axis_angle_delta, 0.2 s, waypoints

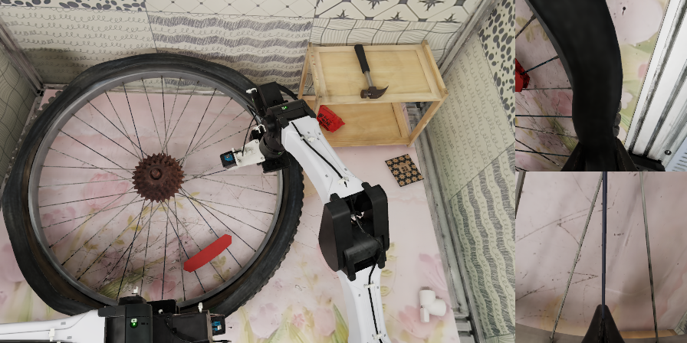R 461 -90 95, 17 18 -97, 92 33 22, 3. L 79 89 104, 23 0 -97, -97 -12 -22, 28. Camera 5 -56 881, 48 -3 -88, 2 -100 4

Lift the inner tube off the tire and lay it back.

right gripper: 0.0
left position: 0.2 0.5 -2.9; rotation: 0.99 0.09 0.10 0.3; gripper: 2.3
